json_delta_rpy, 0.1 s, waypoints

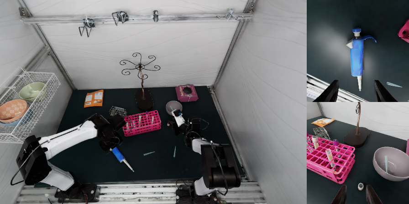R 383 -187 110, 71 60 -38, 64 -77 0, 33. L 203 133 98, 0 -1 -100, 70 -71 1, 60. Camera -112 -110 876, 64 5 -77, 6 -100 -1

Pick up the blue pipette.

{"right": {"position": {"x": -0.3, "y": 0.5, "z": -0.4}, "rotation": {"roll": 0.3, "pitch": -0.3, "yaw": 0.0}}, "left": {"position": {"x": 4.2, "y": -2.8, "z": -50.5}, "rotation": {"roll": -0.1, "pitch": 0.0, "yaw": -0.3}}}
